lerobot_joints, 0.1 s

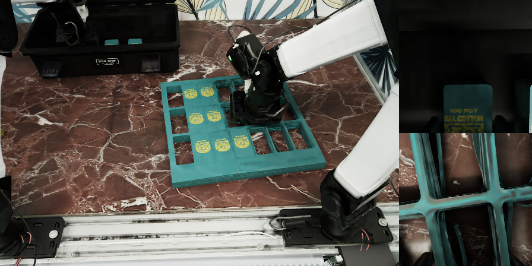R joints 29 90 41 -22 10 28, 274 -184 17, 34 0 -94, -1 -100 0, 64. L joints -6 137 112 -42 -3 -7, 552 263 31, 38 2 -92, 4 -100 -1, 55. Camera -201 -38 563, 62 -3 -78, -4 -100 1
{"right_j1.pos": 29.0, "right_j2.pos": 89.6, "right_j3.pos": 40.5, "right_j4.pos": -22.4, "right_j5.pos": 10.2, "right_j6.pos": 27.6, "right_grip.pos": 70, "left_j1.pos": -5.9, "left_j2.pos": 137.0, "left_j3.pos": 112.2, "left_j4.pos": -41.8, "left_j5.pos": -3.5, "left_j6.pos": -6.8, "left_grip.pos": 60}

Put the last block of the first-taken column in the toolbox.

{"right_j1.pos": 27.0, "right_j2.pos": 90.5, "right_j3.pos": 40.8, "right_j4.pos": -20.5, "right_j5.pos": 7.5, "right_j6.pos": 19.3, "right_grip.pos": 70, "left_j1.pos": -6.1, "left_j2.pos": 130.8, "left_j3.pos": 112.3, "left_j4.pos": -45.5, "left_j5.pos": -3.9, "left_j6.pos": -7.3, "left_grip.pos": 60}
